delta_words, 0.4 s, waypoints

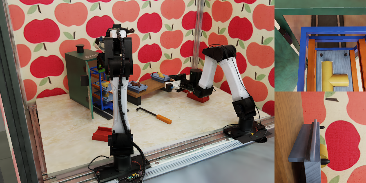R 198 532 1422, -68 0 73, 0 -100 0, 33. L -168 383 1192, -50 71 50, 71 0 71, 46. Camera 632, 0 40 92, 100 0 0

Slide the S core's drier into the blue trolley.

R left 2 down 2 away 4 tipaway 0 open 1 L right 3 up 1 near 3 tipright 1 close 16
